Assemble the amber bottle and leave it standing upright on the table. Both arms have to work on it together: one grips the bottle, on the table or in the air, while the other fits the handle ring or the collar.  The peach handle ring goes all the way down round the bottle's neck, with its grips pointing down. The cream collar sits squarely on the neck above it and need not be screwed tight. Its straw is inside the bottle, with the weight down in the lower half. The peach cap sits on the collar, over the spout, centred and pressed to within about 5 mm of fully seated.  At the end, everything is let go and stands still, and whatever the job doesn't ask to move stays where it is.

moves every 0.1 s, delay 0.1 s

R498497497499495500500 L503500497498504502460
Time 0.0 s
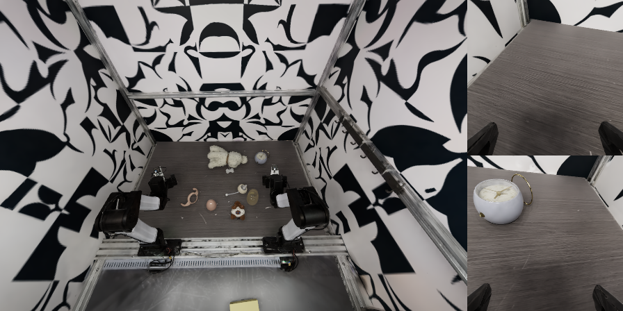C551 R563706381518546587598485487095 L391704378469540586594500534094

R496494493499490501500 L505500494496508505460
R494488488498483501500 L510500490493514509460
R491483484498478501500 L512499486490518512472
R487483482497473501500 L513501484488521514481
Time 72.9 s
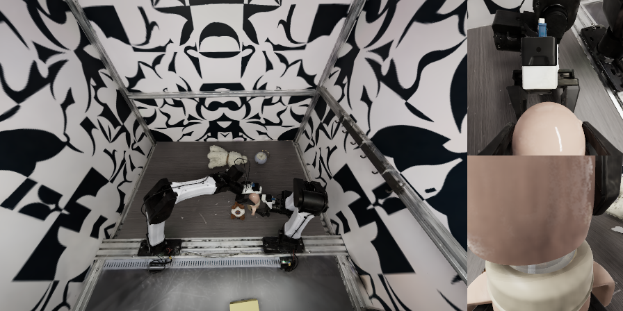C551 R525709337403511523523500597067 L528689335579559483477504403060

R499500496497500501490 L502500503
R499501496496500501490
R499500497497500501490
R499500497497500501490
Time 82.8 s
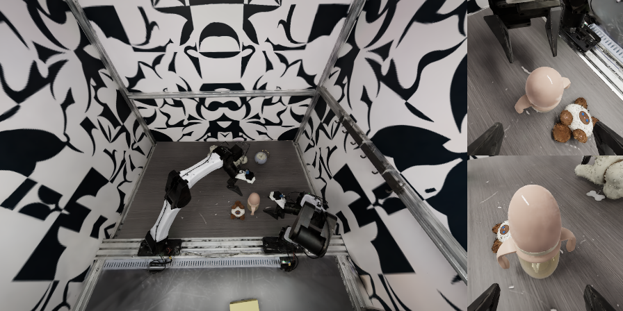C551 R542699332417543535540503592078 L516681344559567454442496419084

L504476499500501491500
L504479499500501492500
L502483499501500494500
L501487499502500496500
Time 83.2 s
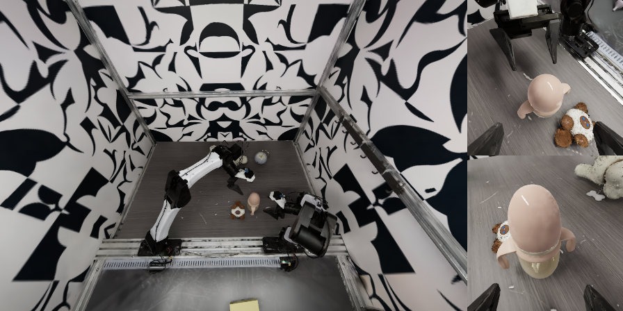C551 R542699332417543535540503592078 L517677344562563453441499419084

L501491500
L500497500
L500504500
L500507500
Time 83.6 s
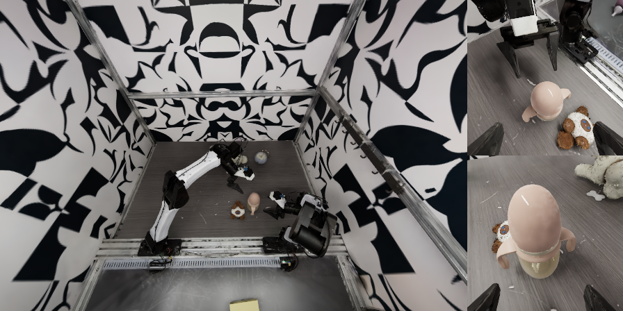C551 R542699332417543535540503592078 L517674343564562454441502420084

L499507500
L499506500
L500505500
L500504501
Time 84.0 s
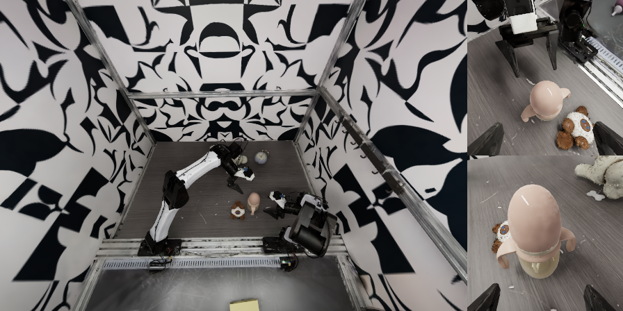C551 R542699332417543535540503592078 L516674343564562454441501419084

L500503501
L500503501
L500503501
L500503501
L500503501
L500503501
L500503501
L500503501
L500502500
L500502500
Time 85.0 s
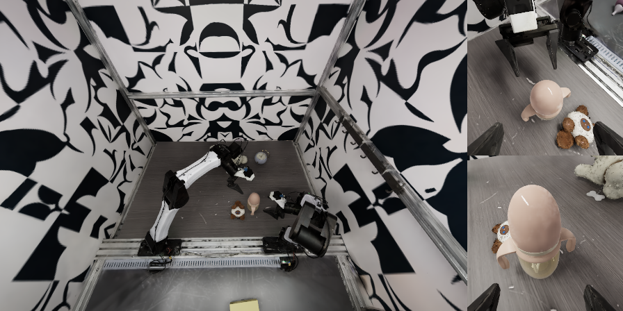C551 R542699332417543535540503592078 L516675343563562454441501419084

hold
hold
hold
hold
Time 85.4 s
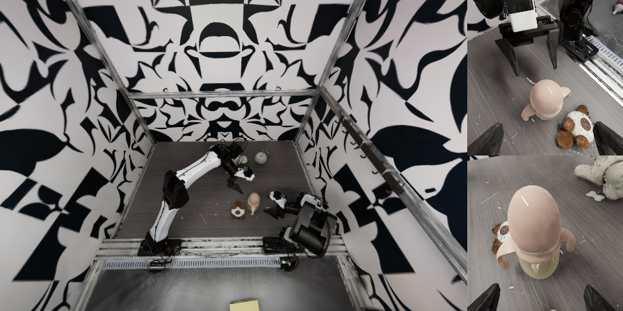C551 R542699332417543535540503592078 L516675344563563455441501419084

hold
hold
hold
hold
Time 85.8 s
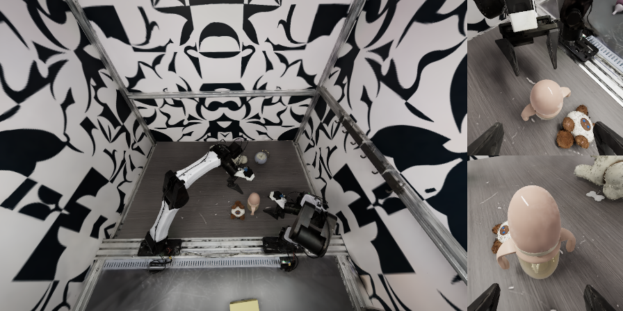C551 R542699332417543535540503592078 L516675344563563455441501419084

done
